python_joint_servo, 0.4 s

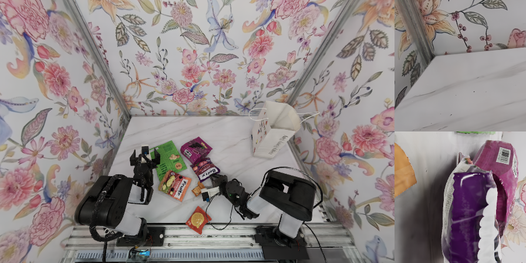R joints 55 108 19 70 19 -82, 260 -17 48, 76 56 -31, 27 16 95, 6. L joints -5 92 11 76 -20 12, 360 334 132, 96 27 -7, 25 -94 -23, 94. Camera -61 59 799, 64 0 -77, 0 -100 0
right.servo_j([0.967, 1.877, 0.327, 1.217, 0.324, -1.436])
right.gripper.move(0.006)
left.servo_j([-0.083, 1.600, 0.193, 1.331, -0.356, 0.208])
left.gripper.move(0.094)

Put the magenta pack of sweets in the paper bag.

right.servo_j([0.934, 1.329, 0.683, 0.153, 0.255, -1.339])
right.gripper.move(0.000)
